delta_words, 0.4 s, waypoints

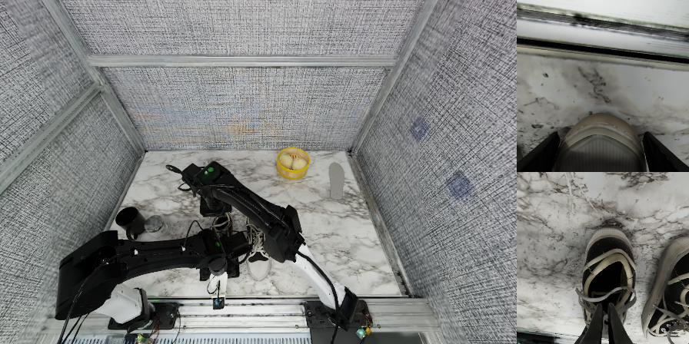R -145 671 354, -6 100 8, 99 5 10, 4. L -127 775 179, -2 100 -1, -99 -2 -11, 78. Camera 800, 0 77 64, 100 0 0

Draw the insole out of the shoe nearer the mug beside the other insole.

R down 67 away 1 tipnear 8 cw 1 tipright 3 open 40 L close 10
